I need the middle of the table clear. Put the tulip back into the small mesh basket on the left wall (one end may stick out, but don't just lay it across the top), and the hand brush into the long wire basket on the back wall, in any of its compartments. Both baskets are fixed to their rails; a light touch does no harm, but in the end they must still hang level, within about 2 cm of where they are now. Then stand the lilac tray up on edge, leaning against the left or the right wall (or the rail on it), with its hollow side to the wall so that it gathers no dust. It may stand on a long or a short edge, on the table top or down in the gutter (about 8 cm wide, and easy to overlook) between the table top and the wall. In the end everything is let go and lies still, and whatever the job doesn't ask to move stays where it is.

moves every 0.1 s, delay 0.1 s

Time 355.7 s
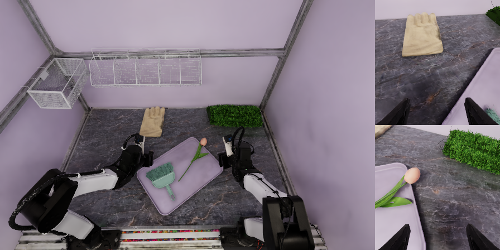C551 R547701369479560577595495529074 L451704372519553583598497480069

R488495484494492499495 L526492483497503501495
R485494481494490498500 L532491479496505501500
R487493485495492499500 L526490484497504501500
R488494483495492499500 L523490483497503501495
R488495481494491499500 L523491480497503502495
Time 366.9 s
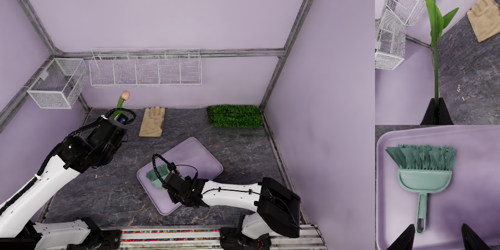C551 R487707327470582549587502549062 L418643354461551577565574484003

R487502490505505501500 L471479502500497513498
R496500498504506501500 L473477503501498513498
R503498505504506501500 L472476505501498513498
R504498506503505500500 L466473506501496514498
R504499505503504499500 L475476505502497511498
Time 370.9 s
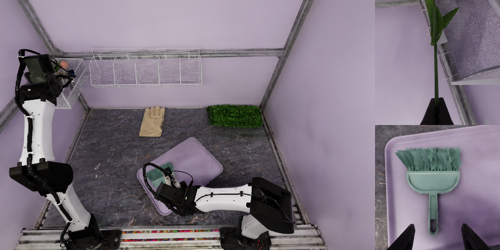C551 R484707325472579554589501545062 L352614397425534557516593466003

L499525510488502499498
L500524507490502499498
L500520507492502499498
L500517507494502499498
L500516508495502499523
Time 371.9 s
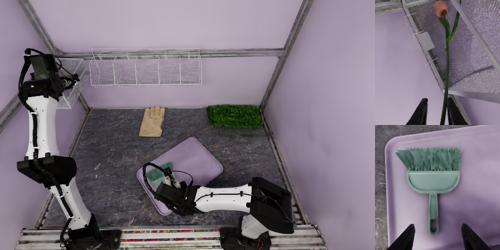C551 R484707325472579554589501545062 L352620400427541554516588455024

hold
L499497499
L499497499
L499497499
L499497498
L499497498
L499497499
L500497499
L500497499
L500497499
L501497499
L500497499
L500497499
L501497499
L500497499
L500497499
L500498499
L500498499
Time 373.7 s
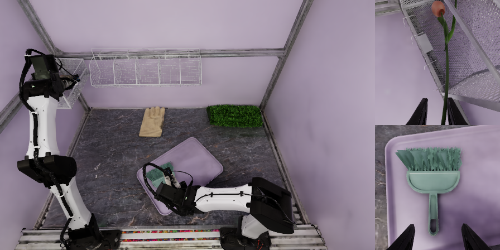C551 R484707325472579554589501545062 L352620400427542555516588454024

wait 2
R496513503500500500493 L510496488
R492525505500499500493 L519493477
R491534507500499499493 L528495467
R492538507 L533494464503499500500
R493528507 L528496471504498500500
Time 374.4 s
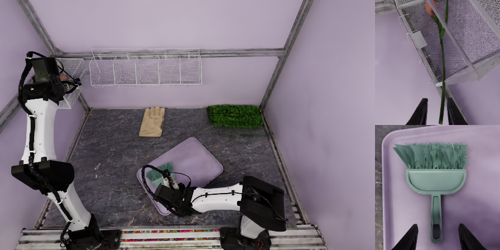C551 R482713325472580553589500546053 L356621393428543554516586452024

R492520509 L527504476505498499500
R494519510 L527514478504497497500
R496518508 L525517482503498497500
R499515506 L528516484506498494500
R501510504 L529517484508498491500
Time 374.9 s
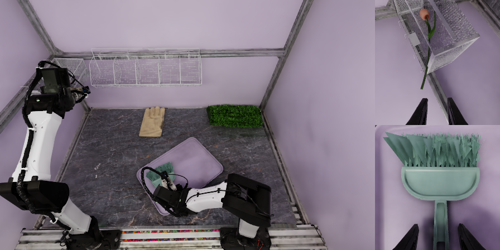C551 R479720327471579553589501546053 L368623383429543556517587454024

R501508503 L525516487507498492500
R503508503 L528519491509498488500
R504509502 L530523494510498484500
R505509502 L525522496508498486500
R504508501 L528524496509498483500
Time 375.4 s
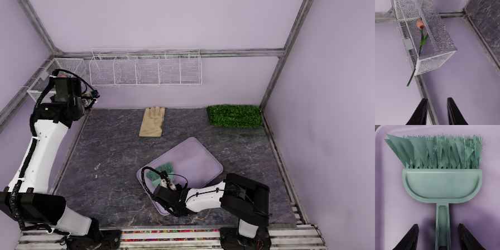C551 R478721328470579554589502546053 L379629379435546560528588462024

R503505501 L531527496509499480500
L527523496507499484500
L530524495507499482505
L533527494508498479505
L528525494505499483500
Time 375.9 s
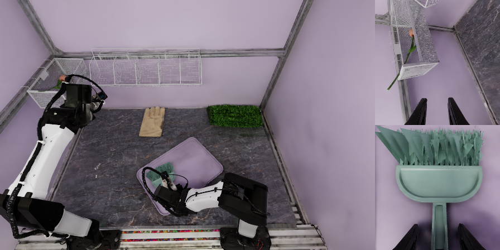C551 R479722328471579554589501546053 L389636378444551565545585471028

R500500500500500500460 L518518495503499488500
R500500500500500500460 L508510497502499493500
R500500500500500500467 L504509496500499496500
R500500500500500500482 L503508497
R500500500500500500482 L503507497
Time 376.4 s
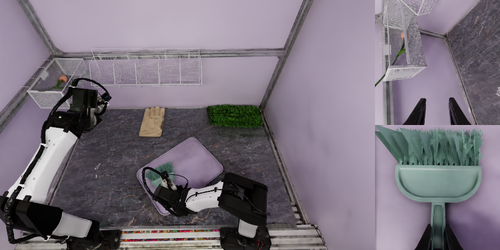C551 R479722328471579554589501546019 L394640378450555567554580476029

R500501500500500500482 L503506498
R500485500 L502504498
R500471500 L502502499
R500461500 L501501499
R498461501
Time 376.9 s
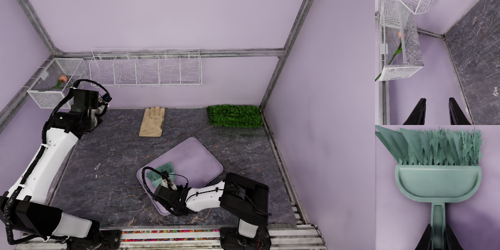C551 R480721327473580553589500546019 L395641377450556567556579476029

R496461502
R498466501
R498467501
R496467502
R495468502502500503490
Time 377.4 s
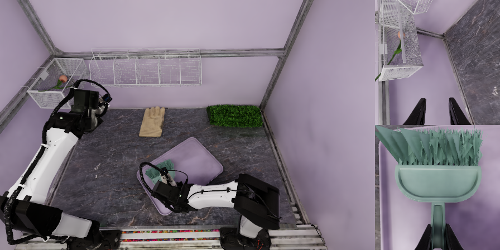C551 R480712327473581552589499546019 L395642377450556566556579475029

R496471502502500503490
R496472502502500503490
R496472502502500504490
R495471503502500504490
R494472503502500504490
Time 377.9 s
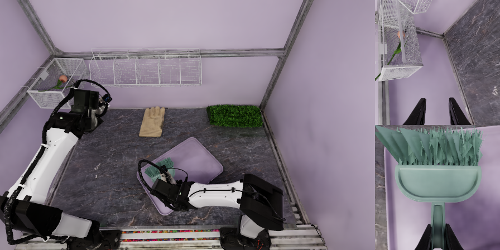C551 R480708327474582552588498547019 L395642377450556566556579475029

R494475503502500504490
R495478503502500505490
R495480502502500504490
R495480503502501505490
R495481503502501505490
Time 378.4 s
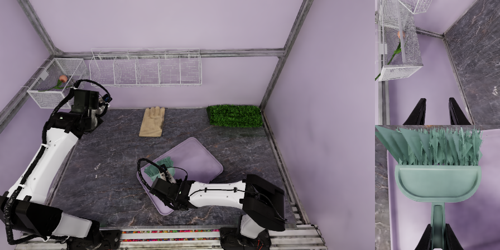C551 R480706327474582552588498547019 L395642377450556566556579475029

R495482503502501505490
R496487502502501503490
R498495502
hold
R501502500
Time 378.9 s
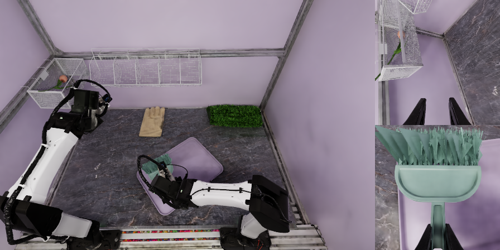C551 R479701328470580553588502547019 L395642377450556566556579475029

R501502501
hold
hold
hold
hold
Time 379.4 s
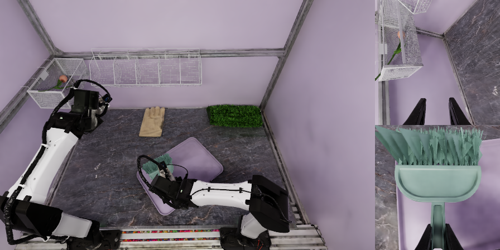C551 R479701328471579554589501547019 L395642377450556566556579475029

hold
R500502500
R500502500
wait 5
R495495508497504507490
R491489516495508514490
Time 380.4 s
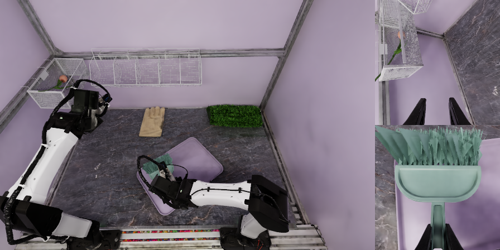C551 R479701328472580554589501546019 L395642377450556566556579475029

R487483523493511520490
R482478526492512524490
R480474525492511526490 L512509498502500493500
R480473524492510526490 L525518497504499486500
R483479516494506521490 L525519497504499485500
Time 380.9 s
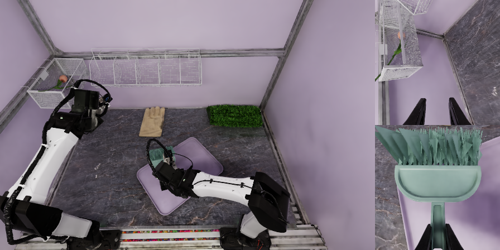C551 R477696338465577554593522530019 L396642377452556567557578475029

R484477517494505521490 L528525494503498482500
R484474519494506523490 L530526492504496479500
R486474518496505520490 L526523491503496481500
R486470521496505522490 L529525489502496479500
R487467522496505523490 L529527488502495477500
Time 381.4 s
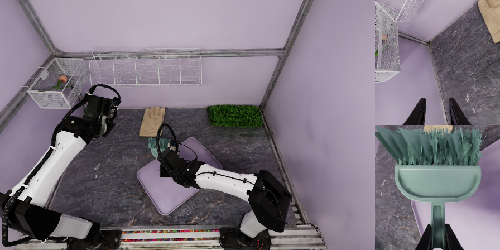C551 R475690347456572554589543516019 L408650376463562569571567478029

R488470519497504521490 L525525488501495481500
R490465522498504522490 L528526486500495479500
R490462523498504524490 L529526485500493478500
R490464520499502522490 L525524485500494481500
R493459523500503523490 L525525483499493480500
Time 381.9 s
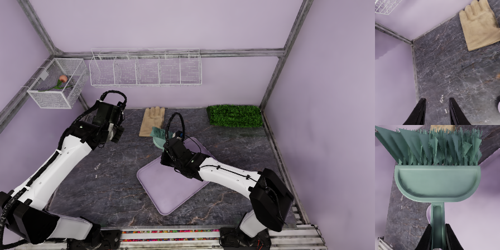C551 R475683356448565556579561504019 L420658372474568568585550482029

R494456523500502524490 L526526482498492479500
R494457521501502522490 L523523484498493481500
R497453523502502523490 L524524482497492481500
R498450522502501524490 L523525480496491480500
R499451521502500523490 L522524480496492481500
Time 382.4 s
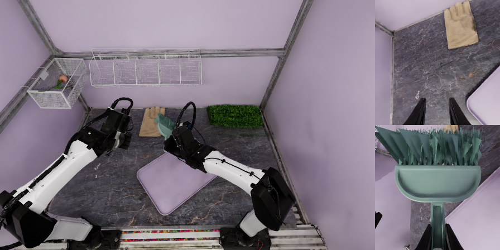C551 R477674366441554559565576495019 L430666366485574565594531487029

R503447522504500524490 L521525478495491481500
R504445520505500524490 L521524478495491482500
R505445519505499524490 L521525477494491482500
R508440519506499524490 L520525476493490483500
R510437517508498523490 L518524475492489483500
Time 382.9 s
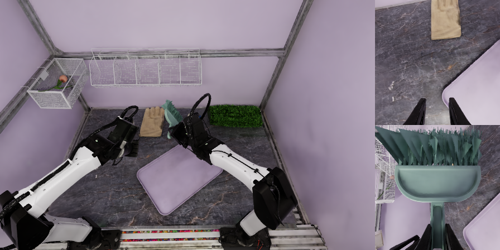C551 R482663377435541564546588489019 L440674358495579561599511493029

R512435516508498523490 L518524474492489484500
R506446508508496518490 L511519480494491488500
R508445506509496518490 L510519479493491488505
R511443505510495518490 L510520478492491488505
R517438507510496519490 L513523473491490487500
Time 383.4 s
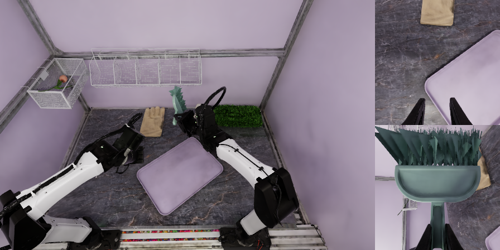C551 R488651385432527568527596489019 L447680351503584555600495503032

R514442505511496516490 L509520477492492490500
R513440503512495515490 L509521475491491490500
R514441503512494515490 L508521474490489490500
R517440504512494516490 L510524470489489489500
R520443514512495515490 L510527465487487489500
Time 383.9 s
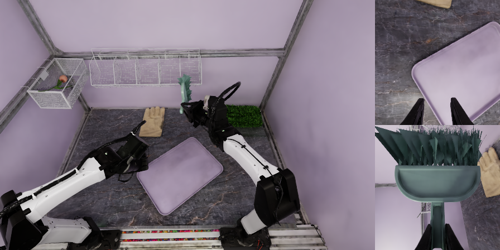C551 R497639391430513570510599492019 L452685343510587548598483512033

R516451520512494513490 L509529461485485488500
R508463517510493510490 L506524467487487490500
R503477522508493506490 L504523467487486491500
R499484526507493504490 L503523467487485492500
R498483528508494503490 L502523466486486493500
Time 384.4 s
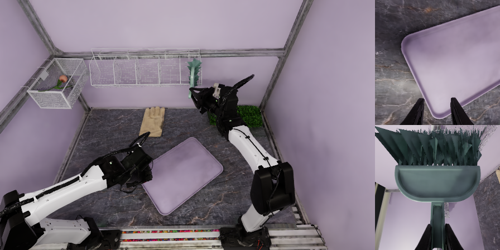C551 R504629402430500571498600497019 L458692331515591538592473527033

R498488530507495502490 L501526465485485494500
R497492531507495502490 L500526465485485494500
R496492528507495501490 L499525466486486495500
R497498527507495501490 L501530467486486496500
R497502527507495500490 L503535468485485496500
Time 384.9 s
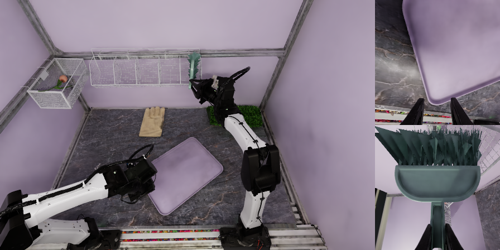C551 R504631418429498570495600498019 L461699320519594527585471544033

R497497516507496500490 L501530476488488498500
R497497509507496500490 L503532485490491499500
R497496502507496500490 L505532492493493500500
R497494502508496500490 L505535493494495501500
R497496503507496500490 L504533493495496502500
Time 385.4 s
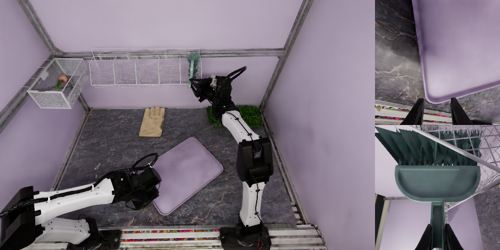C551 R504636425429499570495600497019 L465708315521596521578471555033

R498496502507496500490 L502527494496497502500
R498495501507496500490 L499519494496498502500
R498496501507496500490 L494515493496498502500
R498497501507496500490 L491512493496498503500
R498498501506496500490 L489513492496499504500
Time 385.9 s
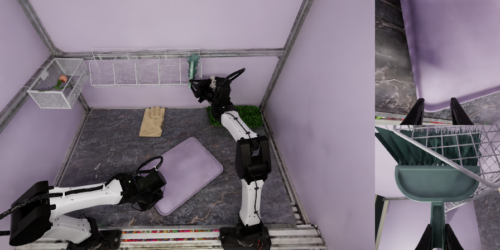C551 R504639428429498570495600498019 L469713315523595520577469557033

R498498501506496500490 L488513491496499505500
R498500501506496500490 L488513491496499505500
R498500500505496500490 L489511492496499504500
R498499499504496500490 L492507494497500503500
R499499499503497500490 L496503497
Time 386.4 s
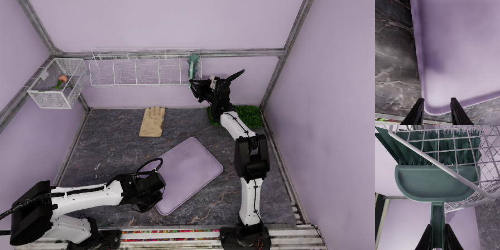C551 R504640429428496570495600501019 L467715314521596519577472558033

R499499498503497500490 L498501499
R498499498503497499490 L498501499
R498499498503497499536
R498499498503497499536
R499499499503498499528
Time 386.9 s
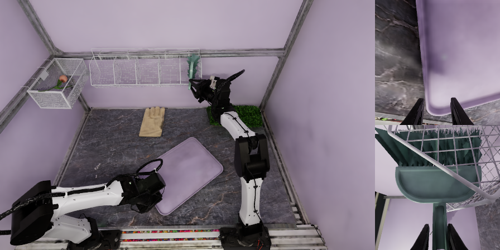C551 R504640429428495569494600501039 L467716313520596517577474558033

hold
hold
hold
hold
hold
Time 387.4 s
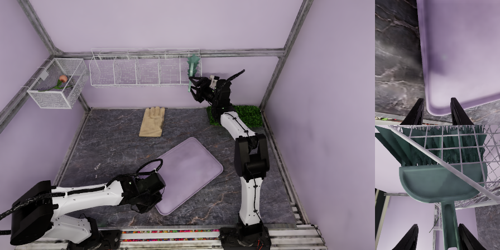C551 R503640428426494567495600503053 L466716313520597517577474558033

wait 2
R511500489 L497505501
R521502479 L494511501
R522502477 L495511501
R523491468503499499500 L499509503
R520480459507498497500 L502507505501502497500
